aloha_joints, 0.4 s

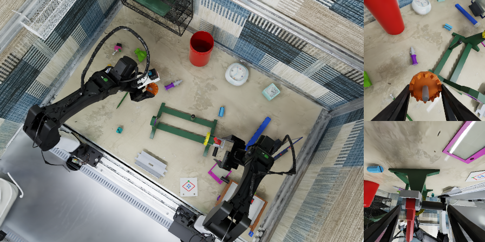R joints -5 103 78 -70 -40 72, 315 -223 123, -4 64 -76, -98 -16 -9, 90. L joints -12 91 66 -33 24 22, 373 159 146, 39 -49 -78, -67 -73 12, 56. Camera 163 -126 1189, 16 9 -98, 53 -85 0
[-0.205, 1.583, 1.160, -0.580, 0.413, 0.376, 0.62, -0.082, 1.803, 1.360, -1.228, -0.690, 1.255, 0.99]

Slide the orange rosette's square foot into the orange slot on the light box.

[-0.170, 1.524, 1.210, -0.528, 0.525, 0.400, 0.17, -0.062, 1.799, 1.350, -1.192, -0.691, 1.279, 1.00]
